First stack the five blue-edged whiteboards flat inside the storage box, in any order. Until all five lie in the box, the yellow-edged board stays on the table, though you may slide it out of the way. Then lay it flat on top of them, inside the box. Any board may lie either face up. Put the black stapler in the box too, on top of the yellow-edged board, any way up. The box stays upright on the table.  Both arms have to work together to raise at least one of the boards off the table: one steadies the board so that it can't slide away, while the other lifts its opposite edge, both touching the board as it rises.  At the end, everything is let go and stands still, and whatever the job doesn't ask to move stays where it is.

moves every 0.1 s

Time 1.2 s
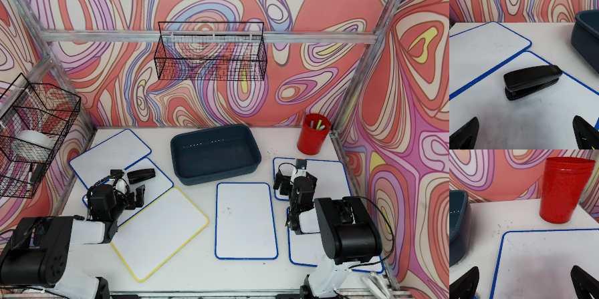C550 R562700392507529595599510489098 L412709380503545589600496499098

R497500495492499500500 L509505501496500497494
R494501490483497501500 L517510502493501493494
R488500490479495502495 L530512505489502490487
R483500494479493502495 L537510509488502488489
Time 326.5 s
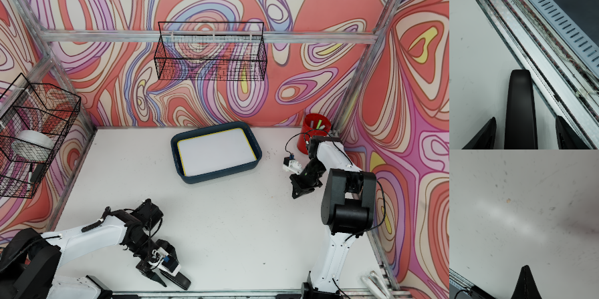C550 R560707369469594487589534531000 L459717305556574462448495415061

L510509504
L508506504502499499500
L508506505502499499493
L508506504502499499493
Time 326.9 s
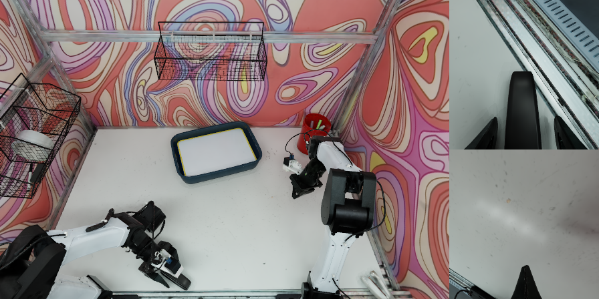C550 R560707369469594487589534531000 L461719304556574462448496414056

L507506503
L507504503502499499484
L506502504502499499484
L505501504502499499460
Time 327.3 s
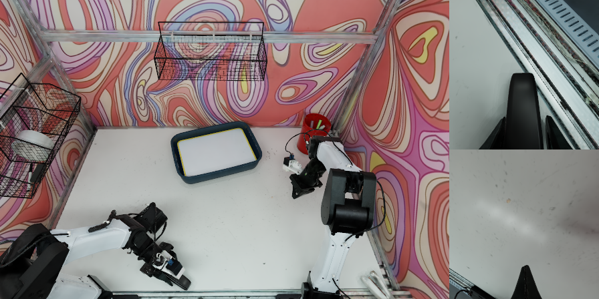C550 R560707369469594487589534531000 L462720304557573463448496414034

L504501504502499499461
L503502504502499500472
L503502504502499500472
L502502503502499500472
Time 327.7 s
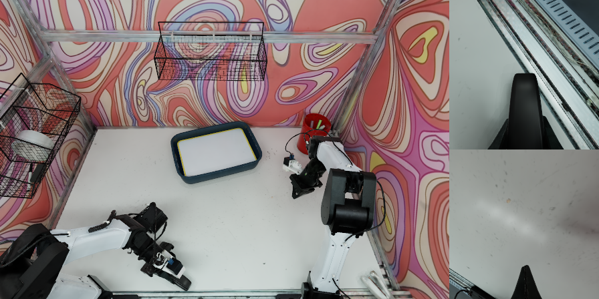C550 R560707369469594487589534531000 L462720304557573463449496414028

L501502502
L501502502
L500502502
L500502502
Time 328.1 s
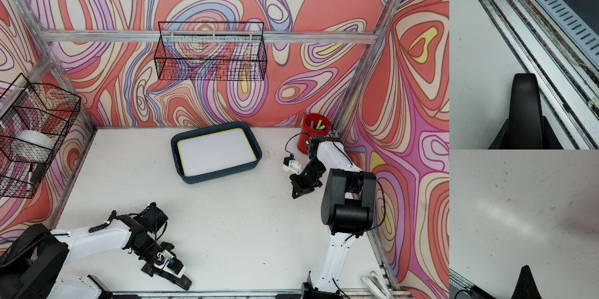C550 R560707369469594487589534531000 L462720304558573463450496414028

L500502502
L500502502
L500502502
L500502502
L499496502
L499490501
L499479501
L500467502
L504466514501496503490
L506471523500491505490
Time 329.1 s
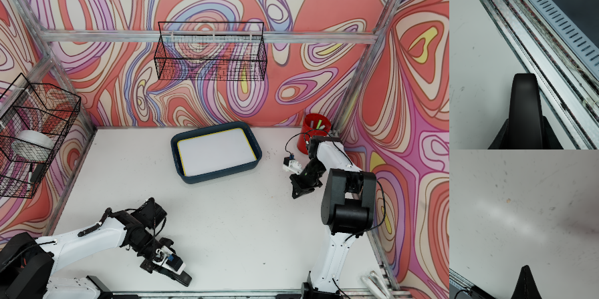C550 R560707369469594487589534531000 L463714306558574465450498413028

L505479529499487509490
L504483530498485510490
L505481536499484510490
L507478541500483509490
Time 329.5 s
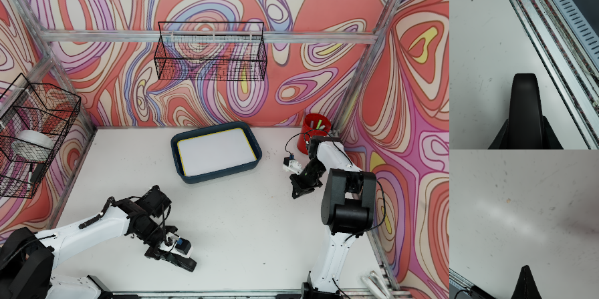C550 R560707369469594487589534531000 L466708315556578472462494408028

L507476545501481508490
L504482532501486506490
L502481532501485505490
L502480534501484505490
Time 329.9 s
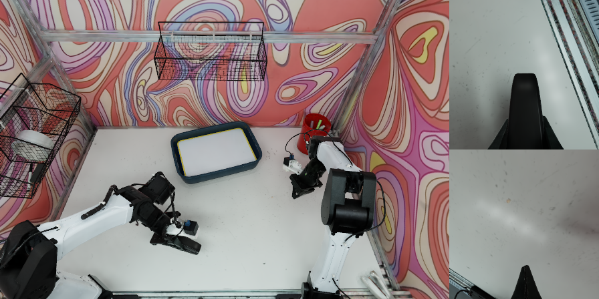C550 R560707369469594487589534531000 L468703325554582480476493403028

L504475542501482505490
L506469552503478505490
L505465557503475506490
L503466556503475505490
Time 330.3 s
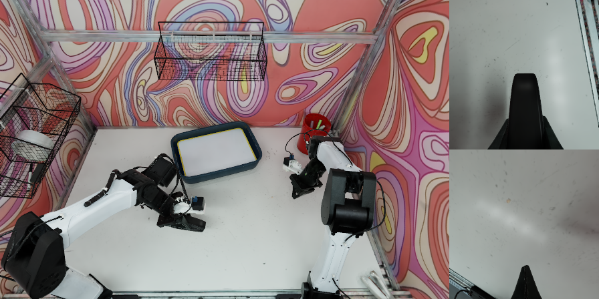C550 R560707369469594487589534531000 L471696337553584491492494400028

L501469552503476504490
L499475545503478503490
L500478545503479503490
L502479548504479502490
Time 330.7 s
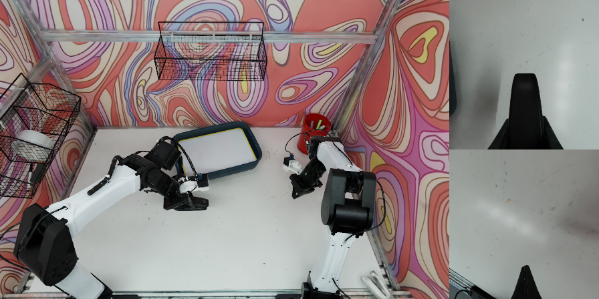C550 R560707369469594487589534531000 L473689352551586504515496401028

L503479551505479501490
L503482553505479500490
L504484555506479499490
L505485558507479498490
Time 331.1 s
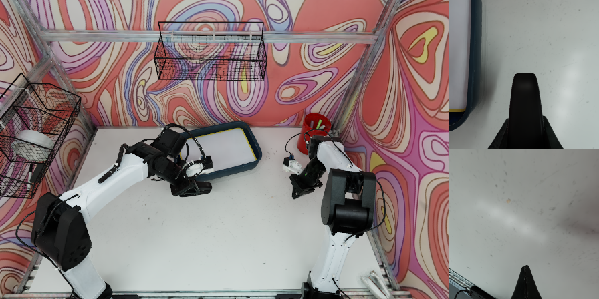C550 R560707369469594487589534531000 L475687363548587512531497405028

L504486546507483498490
L505487548508484498490
L506487551508483497490
L508487560509481496490
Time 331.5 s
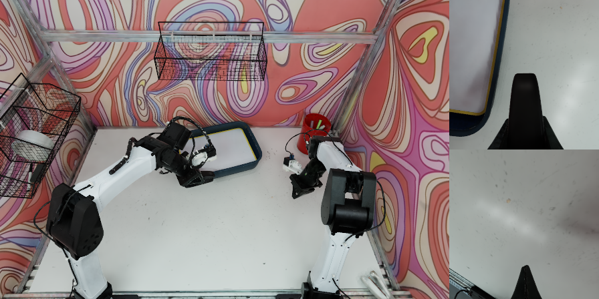C550 R560707369469594487589534531000 L478688376545587521546498411028

L505488550509484497490
L503488550509484496490
L503487553510482496490
L505487560511481495490
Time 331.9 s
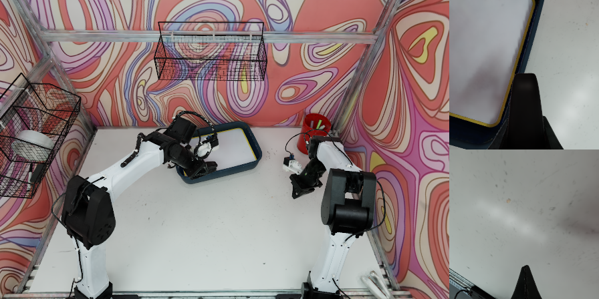C550 R560707369469594487589534531000 L481690387543586529558498419028

L505489564511479494490
L504491564510478494490
L503490561511479494490
L502490561511478493490
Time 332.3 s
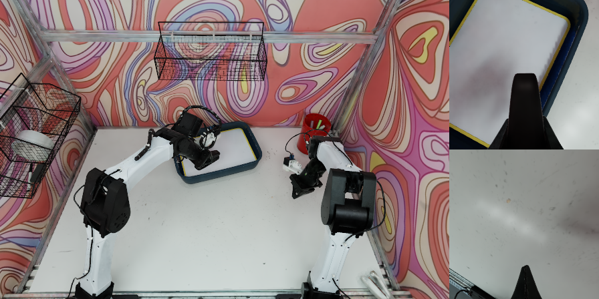C550 R560707369469594487589534531000 L484694401539584538571499430028

L500490561512477492490
L500488559512479492490
L499491559512479492490
L499493560512480492490
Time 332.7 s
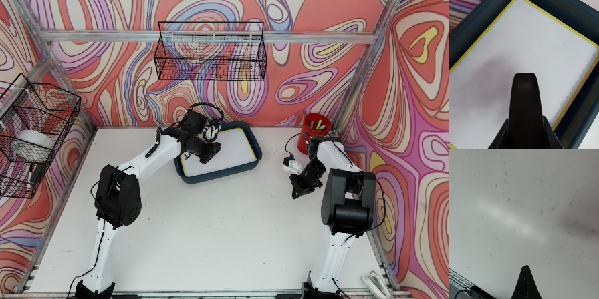C550 R560707369469594487589534531000 L486698414536580548582497443028

L498491551511483493490
L496498538510488495490
L495504526509492497490
L495507521510494497490
